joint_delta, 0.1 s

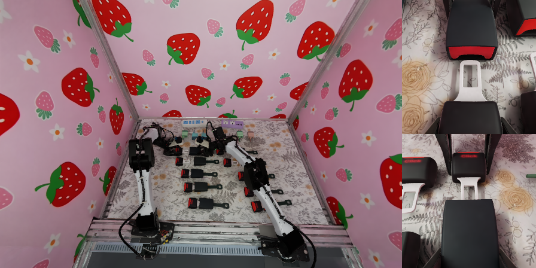R joints 33 164 146 -35 -49 -46, 461 148 20, -8 85 -53, 100 10 0, 48. L joints 11 138 104 -62 44 97, 446 279 15, 8 -70 -71, -99 -12 0, 53. Camera -108 49 903, 62 9 -78, 13 -99 -1

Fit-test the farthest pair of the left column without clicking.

R503513506485508497489 L484497483521490479487
